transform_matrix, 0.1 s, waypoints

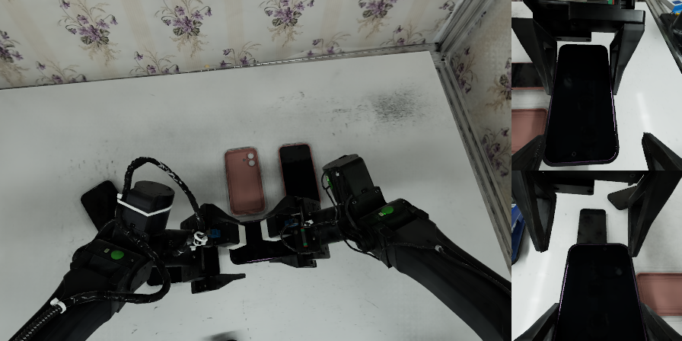R 300 -62 100, 4 81 -59, 100 0 6, 75. L 288 10 113, -3 -82 -57, -100 2 1, 92. Camera 174 -15 761, 37 -5 -93, -13 -99 0
right matrix: -0.048 0.998 0.035 0.300 0.587 0.000 0.810 -0.062 0.808 0.059 -0.586 0.100; gripper: 0.075
left matrix: -0.004 -1.000 -0.026 0.288 -0.569 0.023 -0.822 0.010 0.822 0.012 -0.569 0.113; gripper: 0.092

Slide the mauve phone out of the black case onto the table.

right matrix: -0.014 0.999 0.038 0.298 0.604 -0.022 0.797 -0.066 0.797 0.034 -0.603 0.092; gripper: 0.055
left matrix: -0.026 -1.000 0.005 0.295 -0.565 0.010 -0.825 0.011 0.825 -0.024 -0.565 0.120
